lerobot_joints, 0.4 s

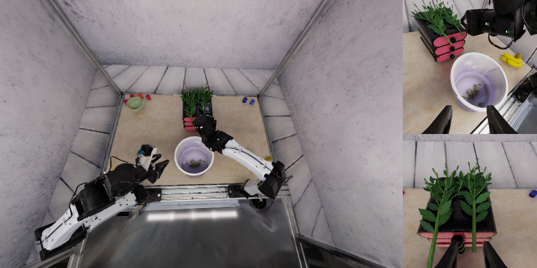R joints 48 92 79 -24 40 27, 386 -58 265, 89 0 -45, -1 -100 -1, 30. L joints -56 38 64 -58 -8 -21, 140 143 325, 60 -63 -50, -60 -76 24, 40. Camera 3 18 900, 40 -8 -91, -5 -100 6
{"right_j1.pos": 47.5, "right_j2.pos": 92.4, "right_j3.pos": 79.0, "right_j4.pos": -24.5, "right_j5.pos": 40.0, "right_j6.pos": 26.6, "right_grip.pos": 34, "left_j1.pos": -56.1, "left_j2.pos": 37.5, "left_j3.pos": 64.2, "left_j4.pos": -57.7, "left_j5.pos": -7.9, "left_j6.pos": -20.7, "left_grip.pos": 46}

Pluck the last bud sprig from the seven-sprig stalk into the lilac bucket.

{"right_j1.pos": 47.9, "right_j2.pos": 91.2, "right_j3.pos": 80.6, "right_j4.pos": -28.9, "right_j5.pos": 41.2, "right_j6.pos": 28.5, "right_grip.pos": 35, "left_j1.pos": -56.1, "left_j2.pos": 37.5, "left_j3.pos": 64.2, "left_j4.pos": -57.6, "left_j5.pos": -7.9, "left_j6.pos": -20.7, "left_grip.pos": 47}
